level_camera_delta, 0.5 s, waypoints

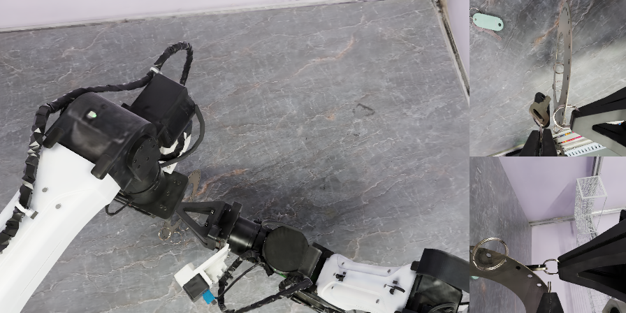R -86 586 112, -91 1 41, 6 -99 16, 2. L -124 562 121, -2 100 -5, 92 -1 -40, 2. Camera 741, 0 94 33, 100 0 0

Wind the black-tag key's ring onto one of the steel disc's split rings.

R492492502500500500498 L500500501500500500498
